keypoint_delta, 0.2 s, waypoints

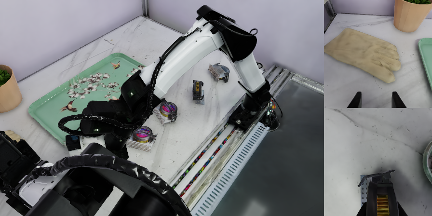R -161 604 340, -47 87 -14, -30 0 95, 28. L -383 524 307, -69 47 54, 61 -2 79, 31. Camera 648, 1 75 66, 100 -1 0

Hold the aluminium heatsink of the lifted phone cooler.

R500452513490500528506499476 L510471527557513523551529543
